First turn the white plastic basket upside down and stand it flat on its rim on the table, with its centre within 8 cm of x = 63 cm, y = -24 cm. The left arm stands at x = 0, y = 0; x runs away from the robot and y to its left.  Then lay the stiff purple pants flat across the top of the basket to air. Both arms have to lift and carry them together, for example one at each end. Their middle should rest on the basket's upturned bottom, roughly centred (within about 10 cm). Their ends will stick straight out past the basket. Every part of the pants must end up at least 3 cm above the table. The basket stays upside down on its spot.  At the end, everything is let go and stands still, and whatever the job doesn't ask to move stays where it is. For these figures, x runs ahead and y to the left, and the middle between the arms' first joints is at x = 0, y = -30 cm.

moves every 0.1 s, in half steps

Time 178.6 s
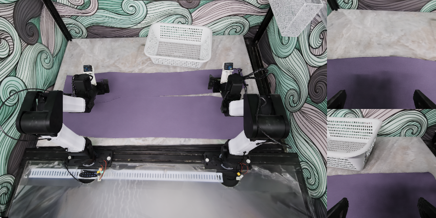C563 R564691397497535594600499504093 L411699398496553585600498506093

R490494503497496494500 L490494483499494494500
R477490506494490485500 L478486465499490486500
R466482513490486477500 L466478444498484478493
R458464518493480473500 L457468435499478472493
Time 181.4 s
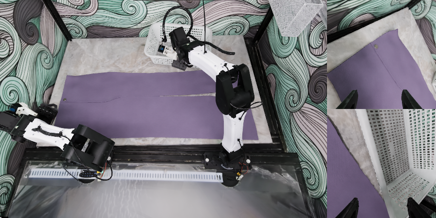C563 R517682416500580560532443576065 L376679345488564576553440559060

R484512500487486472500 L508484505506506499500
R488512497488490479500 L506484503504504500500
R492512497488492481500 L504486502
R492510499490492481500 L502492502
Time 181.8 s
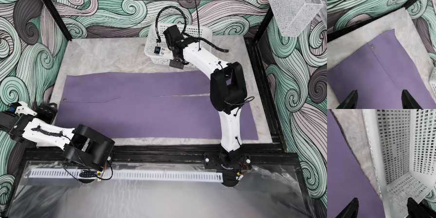C563 R515682417504582557523444580065 L376678345490563577554438557060

R488510501490490481500
R490510497492492483500
R490510497492492485495
R492510497492494485495
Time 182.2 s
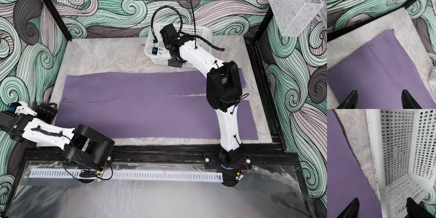C563 R513683418506583555517445582062 L376677345490562577554438557060

R494508497493496489500
R498508496495496491500
R501510492495498491500
R501508492497498494500
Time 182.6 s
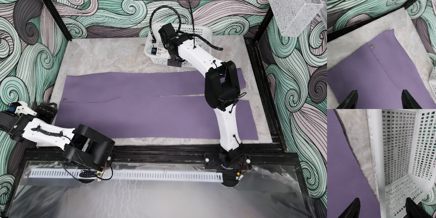C563 R512683419507584554515445582061 L376677345490562578554438557060

R501508494497498494500
R499508494497498494500
R499506494496498496500
R500506496
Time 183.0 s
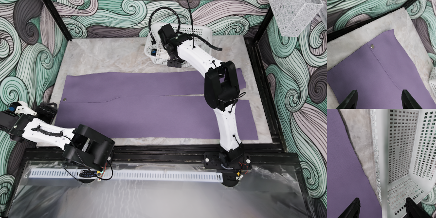C563 R512684418508584553513446583061 L376677345490562578554438557060

hold
hold
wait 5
R502520514500500500494
R505536525500500500494
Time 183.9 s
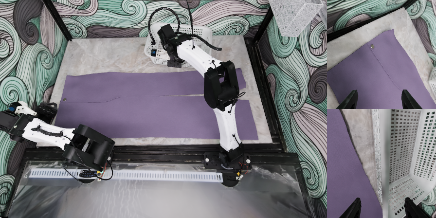C563 R512685418509585553512447584057 L376677345490562578554438557060

R503536526
R505536529502500502494
R505526529504500502494
R503522528506500505500
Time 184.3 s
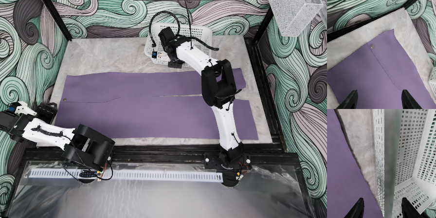C563 R513690421510585552512447584050 L376677345490562578554438557060

R501522524
R500522520
R500520516
R501520514
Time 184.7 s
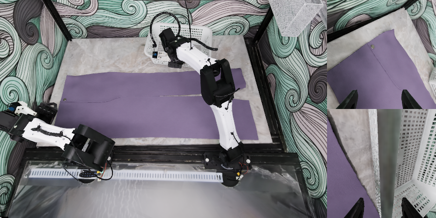C563 R513694424510584553512446583050 L376677345490562577554438557060

R501518514
R501518514
R501514512
R499510510500498504460
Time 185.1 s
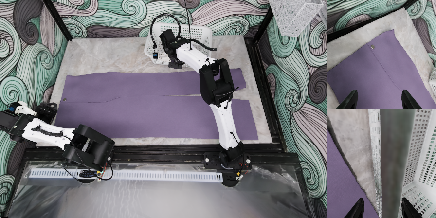C563 R514696425510584553512446584041 L376677345490562577554438557060

R499504508500498504460
R497502506502498504468
R498504504500500504488
R497502506502500504490
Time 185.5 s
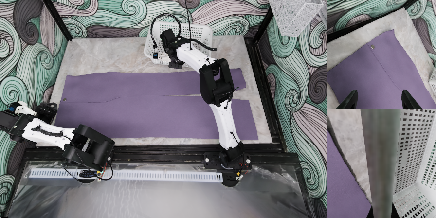C563 R514696425510584553511447584011 L376677345490562577554438557060

R497502506502500504490
R499502506502500504490
R499502506
R499502506
R500502504
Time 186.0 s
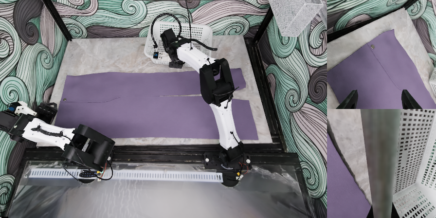C563 R514696425509584553511446584011 L376677345490562577554438557060

hold
hold
R498502498
R496502498
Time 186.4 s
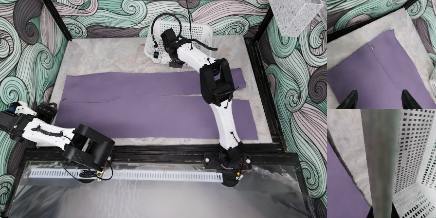C563 R514696426509584554511446583011 L376677345490562577554438557060

R498502498
R496502496
R496502496
R498502496
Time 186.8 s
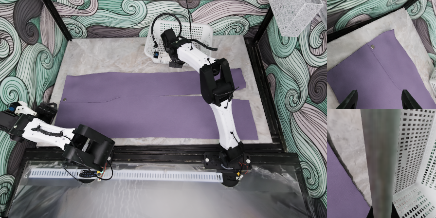C563 R514696426509584554512445583011 L376677345490562577554438557060

R496502496
R496502496
R497490494
R497476492
R496456477500502502490
R496434463500506504490
R495412433505514511490
R490390404508520515490
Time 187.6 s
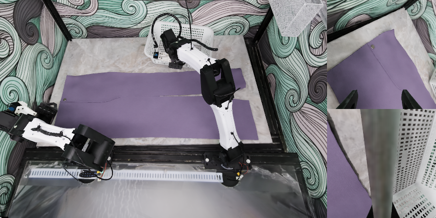C563 R514695421509585552516448584011 L376677345490562577554438557060

R487382394516526518490
R482380404522528520490
R488386422528532521490
R497398431530536519490
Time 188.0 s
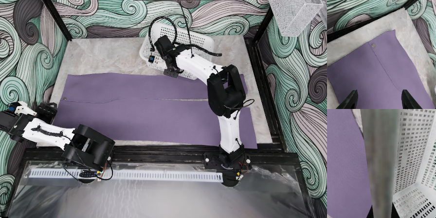C563 R507687403504586551530450581011 L376677345490562577554438557060

R501404434534538520490
R504408444534536518490
R500402448540538520490
R495396451544540525490
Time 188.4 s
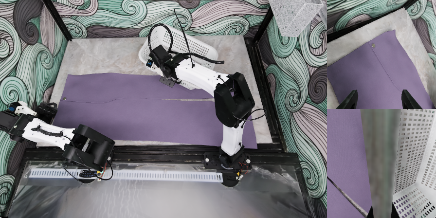C563 R504683390503583555545450573011 L376677345490562577554438557060

R502402466542536521490
R500398466544538523490
R500396466545542527490
R500390464549544531490
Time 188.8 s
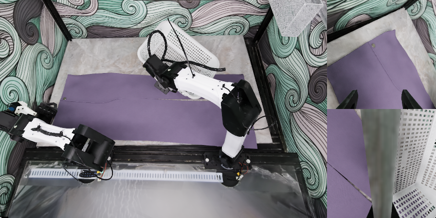C563 R500678381501578563561450561011 L376677345490562577554438557060

R498384462551544534490
R501376474553546536490
R506374485552546538490
R511374495552546538490
